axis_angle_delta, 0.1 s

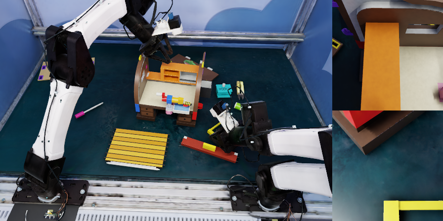R 213 -183 14, 53 51 -68, 67 -74 -4, 31. L 399 -12 200, -9 -68 -73, -99 14 0, 51. Camera -296 -34 686, 67 3 -74, 4 -100 0

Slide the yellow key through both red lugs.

right position: 0.1 0.1 0.2; rotation: 0.51 -0.86 0.06 1.2; gripper: 3.2
left rotation: -0.55 -0.24 0.80 0.1; gripper: 5.1
